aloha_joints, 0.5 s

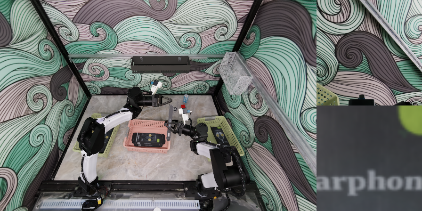R joints 9 82 24 74 -63 62, 280 -107 250, 29 95 13, 67 -10 -73, 70. L joints -34 119 93 38 60 -61, 368 -124 338, -9 -99 11, -64 14 75, 67. Camera -133 -66 883, 65 1 -76, 0 -100 -1
[-0.585, 2.072, 1.630, 0.660, 1.049, -1.059, 0.71, 0.160, 1.437, 0.424, 1.290, -1.096, 1.090, 0.75]

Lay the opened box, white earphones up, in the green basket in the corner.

[-0.531, 2.030, 1.597, 0.498, 1.019, -0.871, 0.90, -0.015, 1.430, 0.405, 1.206, -1.138, 1.026, 0.70]
